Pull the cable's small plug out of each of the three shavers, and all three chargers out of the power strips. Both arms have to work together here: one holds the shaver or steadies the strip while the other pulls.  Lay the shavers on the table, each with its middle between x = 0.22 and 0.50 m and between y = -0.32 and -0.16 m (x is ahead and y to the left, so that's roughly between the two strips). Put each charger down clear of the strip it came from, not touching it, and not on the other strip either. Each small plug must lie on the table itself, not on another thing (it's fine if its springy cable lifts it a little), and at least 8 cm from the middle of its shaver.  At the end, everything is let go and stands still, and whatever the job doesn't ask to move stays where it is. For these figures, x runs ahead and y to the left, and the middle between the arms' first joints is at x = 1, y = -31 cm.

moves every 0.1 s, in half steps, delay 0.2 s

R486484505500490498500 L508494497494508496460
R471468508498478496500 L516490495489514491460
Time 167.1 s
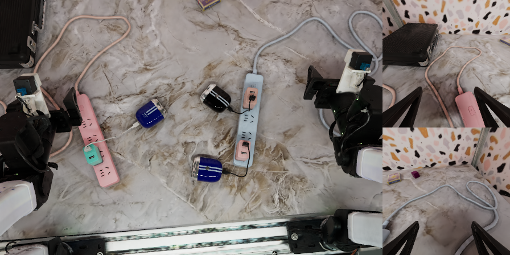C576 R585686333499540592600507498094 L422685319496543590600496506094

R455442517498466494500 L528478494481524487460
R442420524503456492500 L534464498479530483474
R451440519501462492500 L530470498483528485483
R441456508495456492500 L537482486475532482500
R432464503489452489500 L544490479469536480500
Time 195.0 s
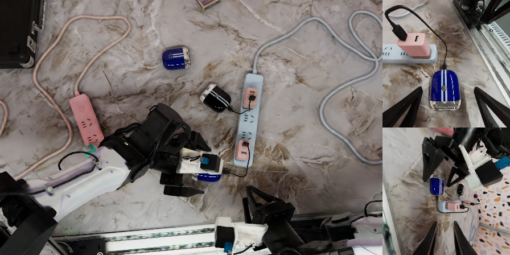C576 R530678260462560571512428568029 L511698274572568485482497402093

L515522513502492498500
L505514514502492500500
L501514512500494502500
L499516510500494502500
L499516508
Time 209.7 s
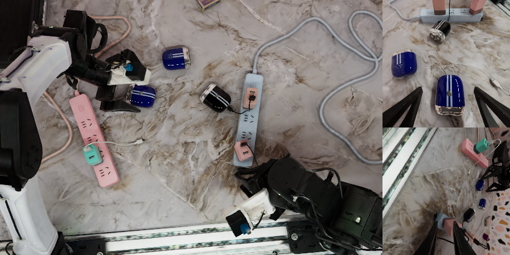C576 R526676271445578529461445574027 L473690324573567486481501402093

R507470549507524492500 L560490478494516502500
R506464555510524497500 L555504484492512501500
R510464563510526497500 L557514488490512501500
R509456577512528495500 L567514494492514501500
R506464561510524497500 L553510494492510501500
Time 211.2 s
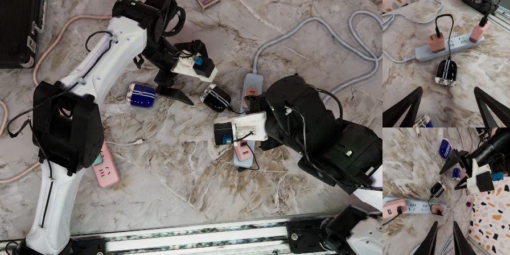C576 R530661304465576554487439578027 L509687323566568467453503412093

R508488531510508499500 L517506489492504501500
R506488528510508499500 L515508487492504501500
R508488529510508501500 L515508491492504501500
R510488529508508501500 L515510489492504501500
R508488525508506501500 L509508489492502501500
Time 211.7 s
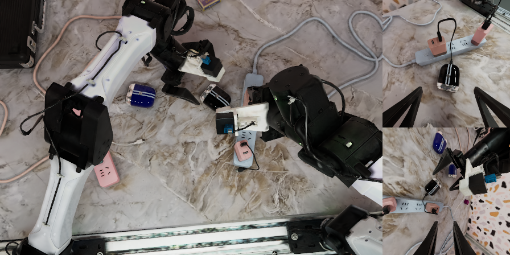C576 R532660308467575557489437577027 L512687323565568465451502413093

R503490518508504499500 L505508486492500501500
R499492512506502498500 L501506488492500501500
R499492512506502498500 L501506490492500501500
R499492510506502500500 L501506490494500502500
R499492510506504500500 L501506492494500500500
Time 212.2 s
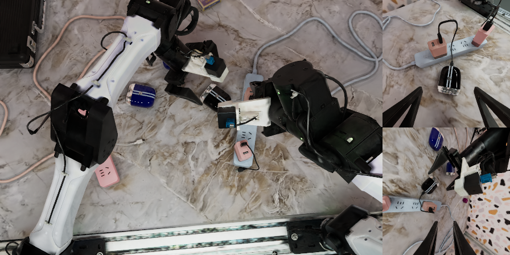C576 R533660310467575558490436576027 L513688323564568464450501413093

R501494508506504500500 L501508492
R502496506 L501508492
L501508492
L500506494
L502502496
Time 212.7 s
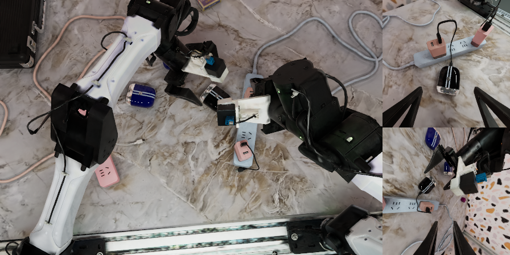C576 R533658312468573561491434574027 L513688322564568463450500413093

R500504498
R500504498
R500504496
R502504496
R502504498
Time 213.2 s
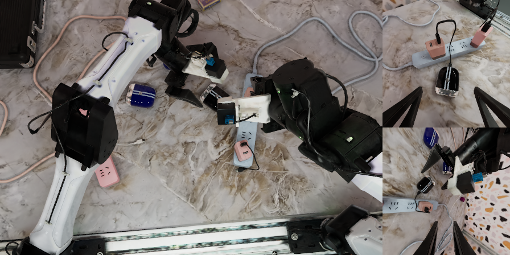C576 R533658312468572561491433574027 L514688322564567463450499413093

R502504498
R500504496
R500504496
R502504498
R502504498
R502504498
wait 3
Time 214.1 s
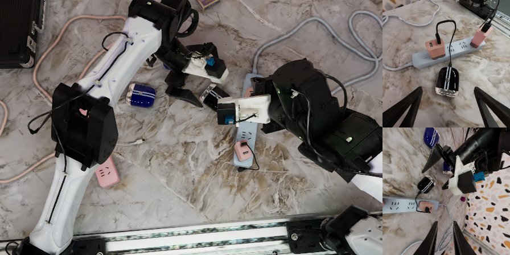C576 R533659312469573561492434575027 L514688322564567463450499413093

hold
L512526499
L528550498500498502500
L536564494
L540566497504496498500
L536552498506496496500
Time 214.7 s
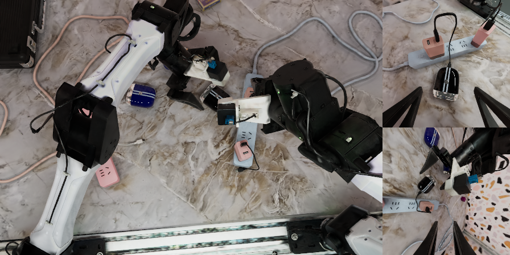C576 R533659312469573561492434575027 L516694319563567460450496413093

L532540502510496495500
L525514512513496493500
L513510513512498501500
L507510511512498507500
L501510510510498507500
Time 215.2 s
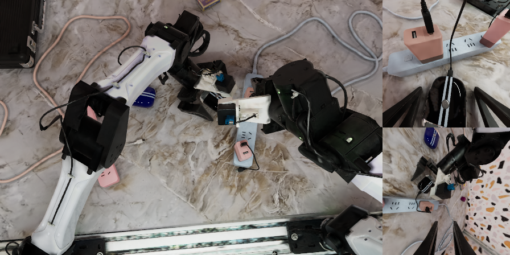C576 R533659312469573561492434575027 L521701317567563460451497413093

L499508510509498509500
L497508508509498509500
L495508508509498509500
L495508508507498509500
L495506508507500509460
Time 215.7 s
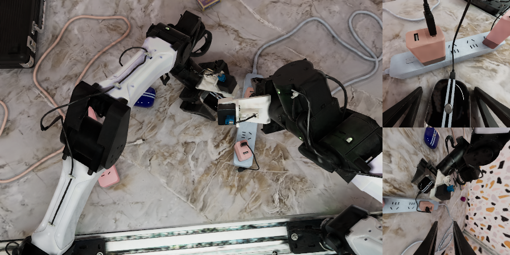C576 R533659312469573561492434575027 L522702317567563461452498412093

L496506506505500508460
L492506503503500508460
L492506503503500508460
L494504502504500506460
L492504501502500506460
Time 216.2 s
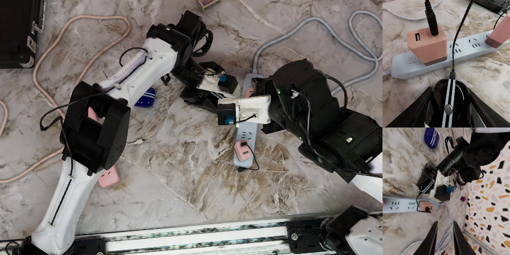C576 R533659312469573561492434574027 L522702318567564463452499412059

L484476503500498502490
L476446502498496498490
L476446502
R482508505 L461428507495490486490
R461516509 L450408521492484469490
R459518513498500500500 L452404525494484464490
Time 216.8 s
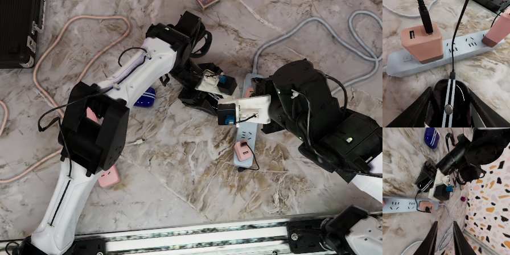C576 R533659312469573561492434574027 L520701316565566461452495412059

R444526522 L459388537497482454490
R440522528502504502500 L472380534500484448490
R434514532504502504500 L480378527500486446490
R450498529506504506500 L492388524503492450490
R456488529507506509500 L495394522505494454490
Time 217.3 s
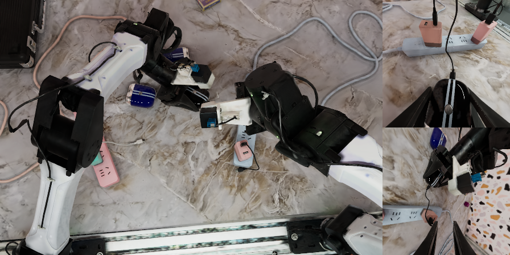C576 R523667312469576557486437576027 L507695319575556465464490407059

R458488527507506509500 L495398520507494456490
R456494525506504506500 L493400518505494458490
R462498524504504506500 L491402519507492460490
R468496522504504506500 L493404520509494462490
R471492520504504506500 L493408518508494464490
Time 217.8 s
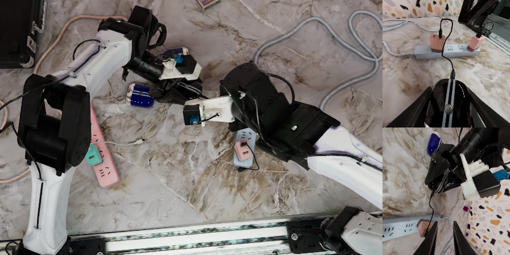C576 R517669315469575558487436576027 L504690320582546467467490406059

R469492518504504504500 L495410518508494464490
R469494518504504504500 L493412518508494466490
R471496518504504504500 L493414518508494466490
R477494516504504504500 L497416518510496469490
R483492515504504504500 L499420516512498471490
